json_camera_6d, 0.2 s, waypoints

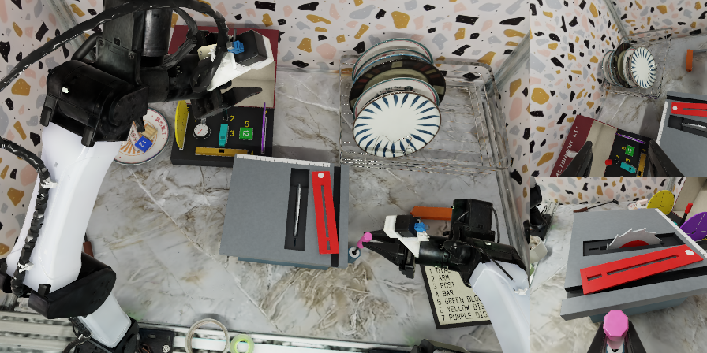R 207 127 759, -89 -10 44, 30 -85 42, 15. L -25 -150 564, 74 -20 64, 24 97 2, 47. Camera 887, 1 -43 -90
{"right": {"position": [0.207, 0.127, 0.759], "rotation": [-0.334, -0.512, -0.791, 0.303, -0.853, 0.424], "gripper": 0.015}, "left": {"position": [-0.025, -0.150, 0.564], "rotation": [0.622, -0.137, -0.771, 0.245, 0.969, 0.024], "gripper": 0.047}}

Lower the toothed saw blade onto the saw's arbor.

{"right": {"position": [0.207, 0.127, 0.761], "rotation": [-0.327, -0.542, -0.774, 0.311, -0.835, 0.453], "gripper": 0.000}, "left": {"position": [-0.025, -0.150, 0.564], "rotation": [0.622, -0.137, -0.771, 0.244, 0.969, 0.025], "gripper": 0.048}}
